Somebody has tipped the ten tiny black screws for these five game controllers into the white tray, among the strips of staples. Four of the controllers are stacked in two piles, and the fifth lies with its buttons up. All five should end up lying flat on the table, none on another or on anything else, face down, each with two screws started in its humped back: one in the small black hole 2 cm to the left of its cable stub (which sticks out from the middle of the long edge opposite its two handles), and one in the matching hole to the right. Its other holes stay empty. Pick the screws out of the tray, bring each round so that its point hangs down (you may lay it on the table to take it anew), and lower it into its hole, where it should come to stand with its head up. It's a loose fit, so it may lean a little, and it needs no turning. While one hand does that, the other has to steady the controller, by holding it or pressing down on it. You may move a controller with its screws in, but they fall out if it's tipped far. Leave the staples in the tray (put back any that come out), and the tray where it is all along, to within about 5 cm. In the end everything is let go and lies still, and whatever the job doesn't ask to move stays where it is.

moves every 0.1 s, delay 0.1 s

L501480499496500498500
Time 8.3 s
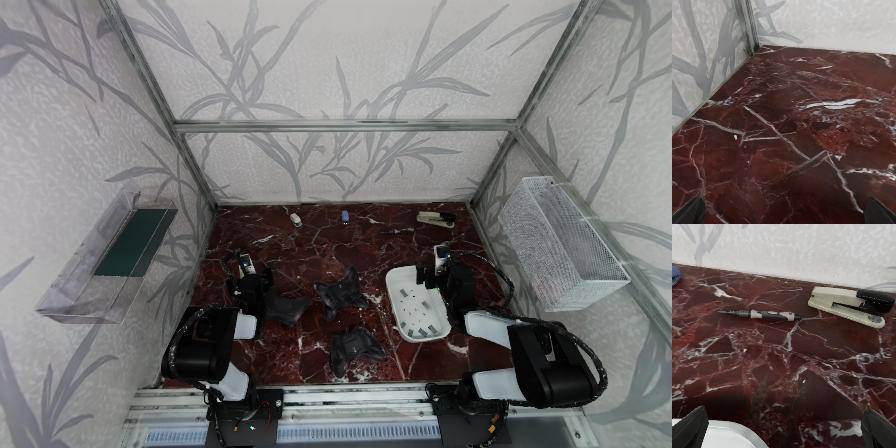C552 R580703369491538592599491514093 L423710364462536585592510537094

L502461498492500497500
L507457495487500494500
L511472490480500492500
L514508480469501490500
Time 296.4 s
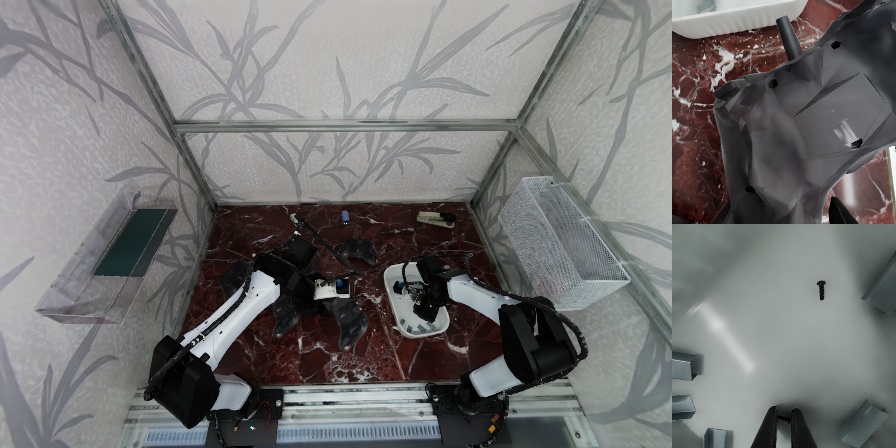C552 R569728334491599504549501587007 L493688324552585498497500400052

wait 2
L499501497500508500490
L498501495501516500490
L498500493501523500490
L499501494500526499490
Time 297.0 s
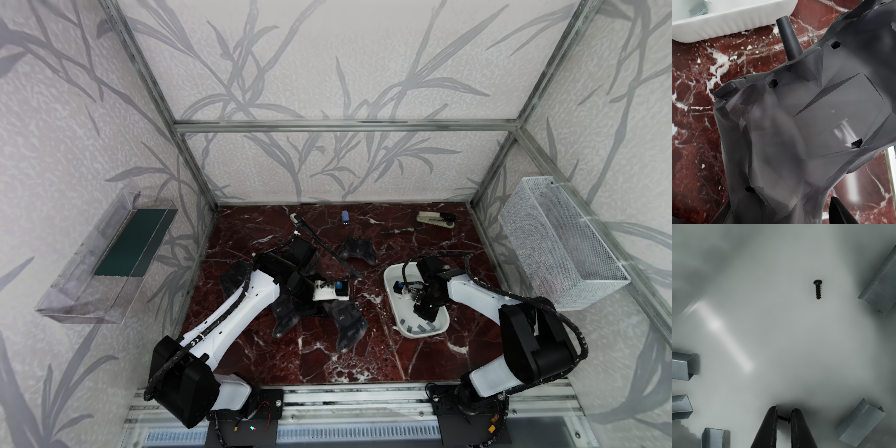C552 R569728335491600505550500587007 L493688323552585496490501401052

L498503492499528500490
L497505489498529500490
L497504488498530500490
L496504486497530500490
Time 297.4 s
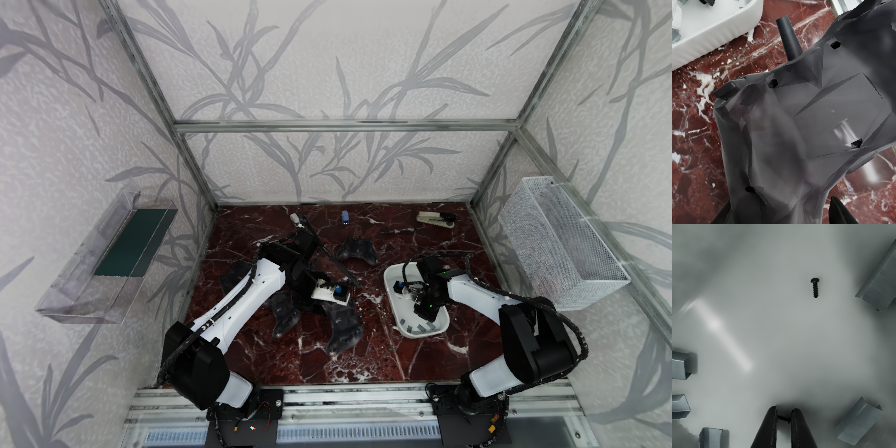C552 R569728335492600505550500587007 L493687323550585486465505406052

R499500499500500501514 L495504485496530501490
R500500499500500501506 L494504484495530501490
R500494499 L494505485495522501490
R499489500 L494505485494514502490
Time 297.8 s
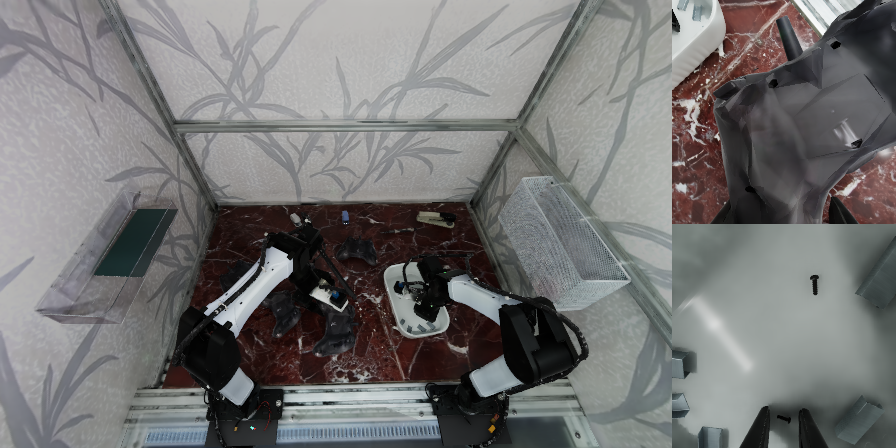C552 R570728335492600505550500587015 L493686322545586475441508419052

R498488500 L494505486493507503490
R498489501500507501500 L495505488493504503490
R498490503501515501500 L496505490493503503490
R498492505501522501500 L496505491493502503490
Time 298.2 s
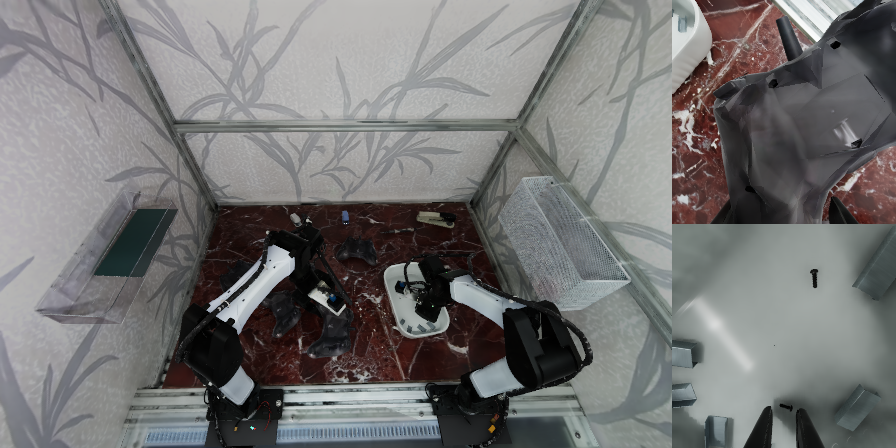C552 R570726334492600505552500585013 L493686321544586472435509424052

R498493506502526501500 L497505492493501503490
R499495505502528501500 L498503494495500502490
R499496505502529501500 L499501496
R499497503502529501500 L500499497
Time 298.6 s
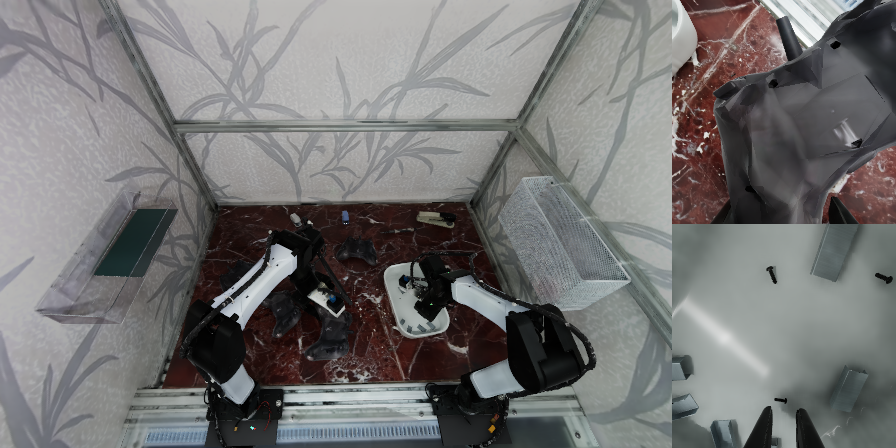C552 R571724334493599508570499571013 L492688319541585467434503425052

R498499503502529501500
R498500503502529501505
R498499505503529502505
R498499505503529502500
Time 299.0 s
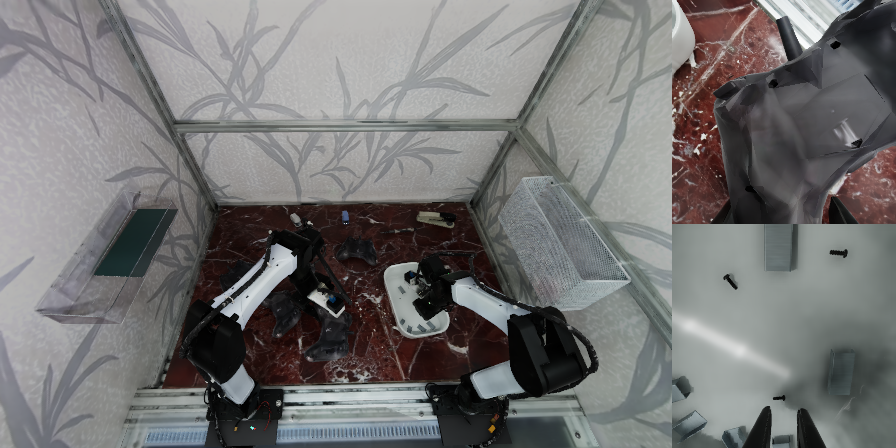C552 R571724334495599510587500550016 L492688319541585467434502425052

R498499505504529502500
R498499506504529501500
R498499506504530501500
R498499507504530501500
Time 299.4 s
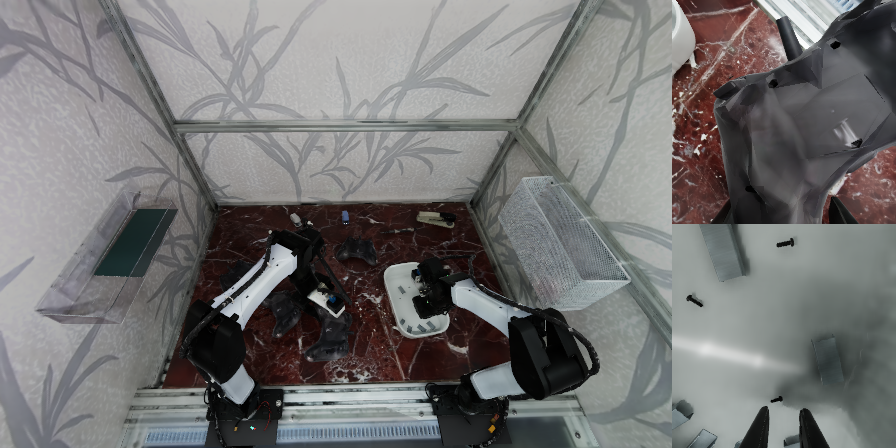C552 R572724334497599512597500525017 L492688319541585467434502425052

R498499507504530501500
R499499506504530501500
R499500506504530501500
R499500506504530501505
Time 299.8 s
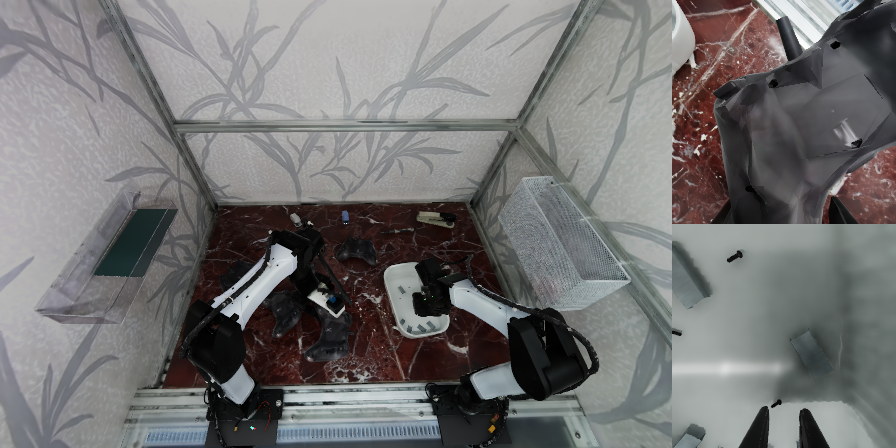C552 R572724334501599514600500498017 L492688318541585467434502425052

R499500506504530500505
R500501506504530500500
R500501507504530500500
R500501507503530500500
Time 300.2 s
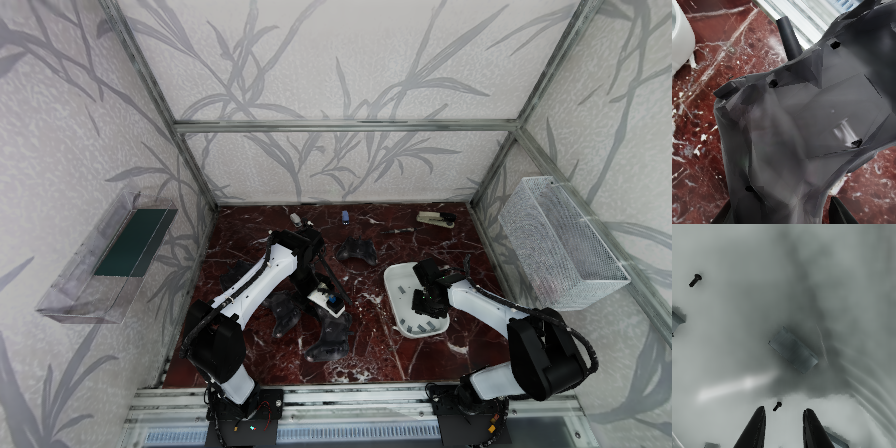C552 R572724334504599515596501471022 L492688318541585467434502425052

R500502507503529500500
R499503507503529500500
R499503508504530500500
R498501509503522500500
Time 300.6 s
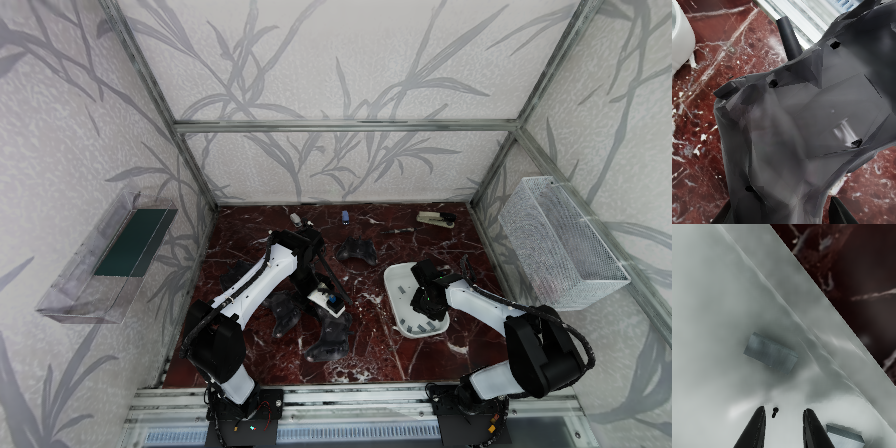C552 R573725333508599514584501446022 L492688318541585467434502425052

R498500509503514499500
R498498510503508499500
R498498509503504499500
R498498508502503499500
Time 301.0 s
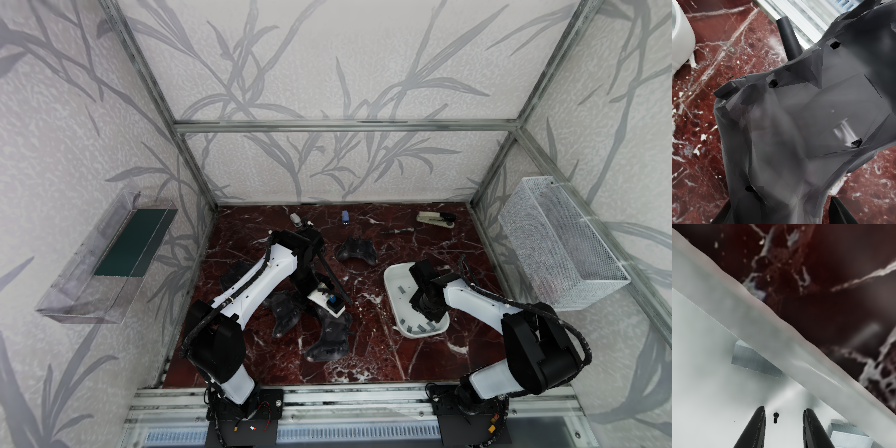C552 R573726333509599514576502435022 L492688318541585467434502425052

R498498508502502499500
R498499507
R499500504
R499500502
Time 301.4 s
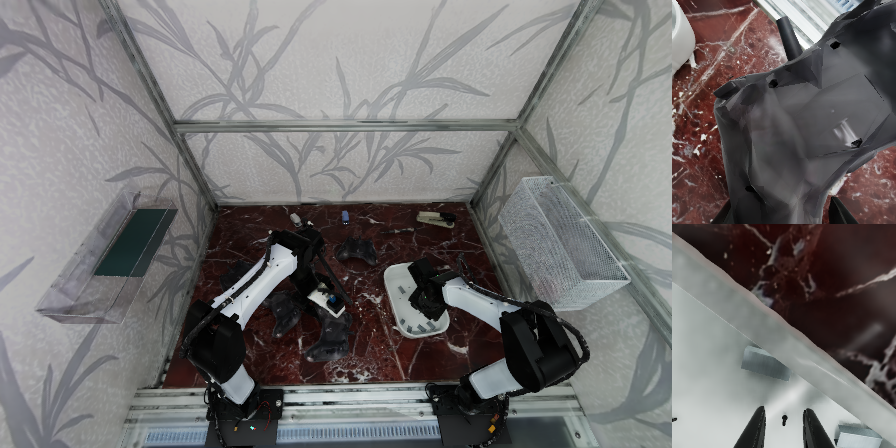C552 R572726335510598515575502433022 L492688318541585466434502425052

hold
hold
hold
hold
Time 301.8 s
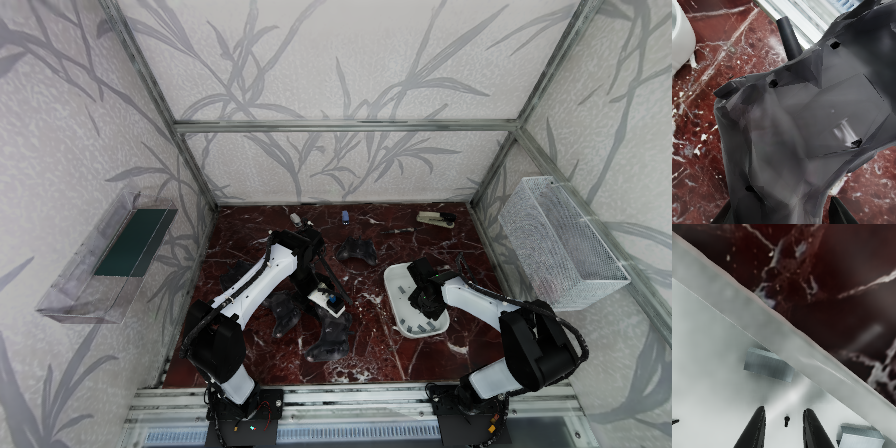C552 R572726335511598515574502433022 L492688319541585467434502425052

hold
R500502499500503500500
R499503498500506500500
R499505497499509501491
R499505497499510501491
R500504497499508501494
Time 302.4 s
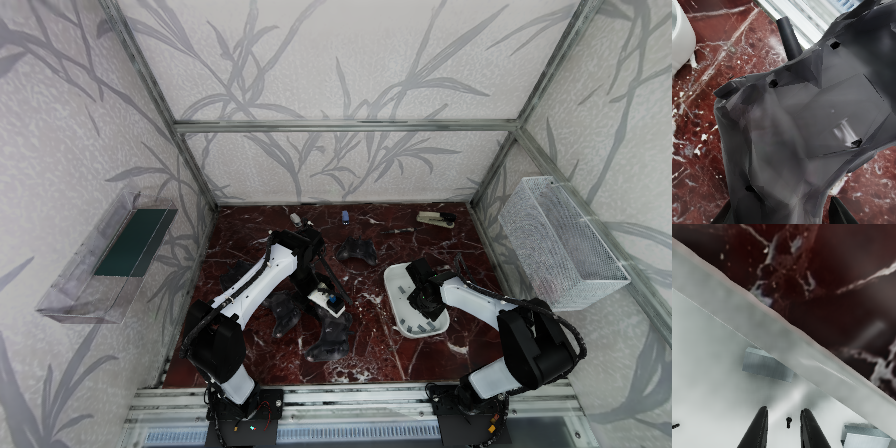C552 R572726335511598514571502430016 L492688319541585467434502425052

R500502498500505501500
R500501498500503501500
hold
R500500498
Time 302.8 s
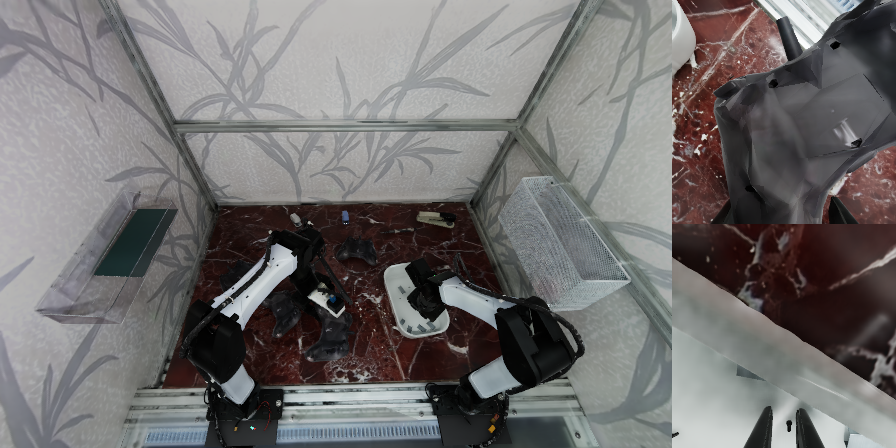C552 R572727335511598514567503426013 L492688319541585467434502425052

R500501498
R500503498498500500500
R500505498
R500505498
